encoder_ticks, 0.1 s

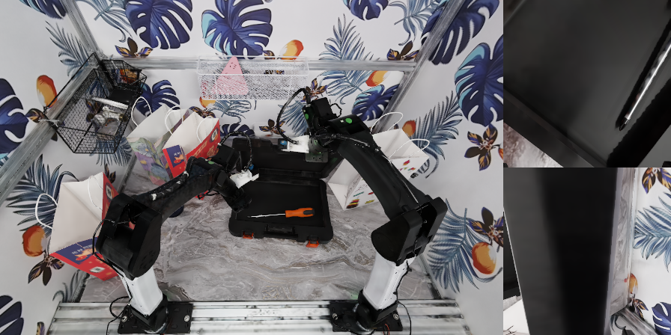R joints 23 109 116 -66 15 -67, 446 -167 256, 55 -5 -83, 83 -6 55, 43. L joints -29 104 80 -44 14 25, 352 70 111, 19 -38 -91, -83 -56 6, 93. Camera -73 44 808, 63 -2 -78, -1 -100 2
2310,3289,3368,1297,2221,1281,43,1722,3236,2959,1545,2211,2327,93

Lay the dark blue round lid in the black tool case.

2310,3289,3368,1298,2221,1281,39,1780,3074,2829,1504,2122,2225,93
